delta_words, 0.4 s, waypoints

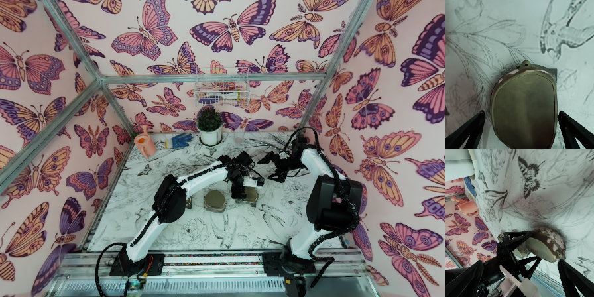R 197 658 407, -70 69 18, 56 69 -46, 95. L 102 748 343, 41 91 -8, -18 0 -98, 94. Camera 798, -1 77 64, 100 1 0

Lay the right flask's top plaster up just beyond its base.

R away 1 tipaway 0 open 1 L tipaway 0 close 34
